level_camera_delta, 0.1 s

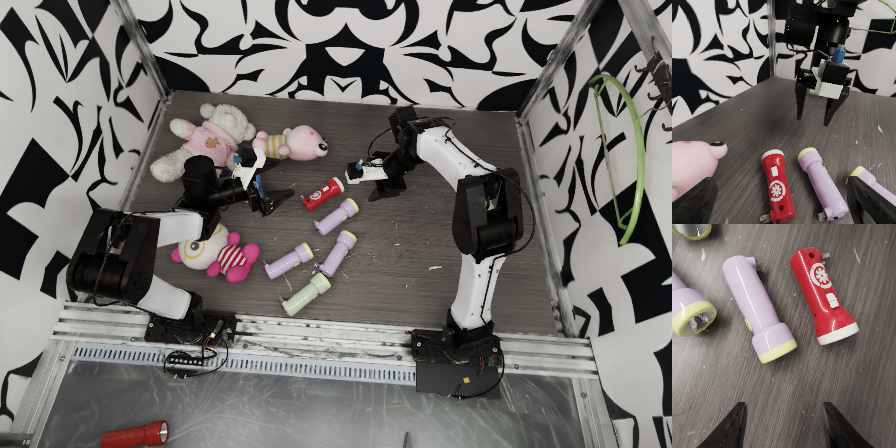R 103 820 542, -48 88 0, -25 -14 96, 50. L -111 744 518, 91 11 40, 40 -1 -92, 86. Camera 918, 2 88 47, 100 -2 0

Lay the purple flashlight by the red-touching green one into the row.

R440497475499450500501 L500500500500500500501
